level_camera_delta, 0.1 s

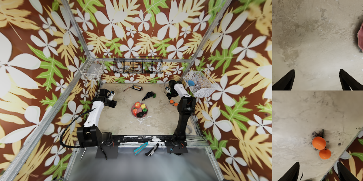R 420 784 532, 25 97 0, 90 -24 37, 69. L -241 721 420, 13 91 40, 95 0 -30, 78. Camera 885, 0 77 63, 100 0 0

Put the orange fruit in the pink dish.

R516551501501505493501 L500500500500500500501
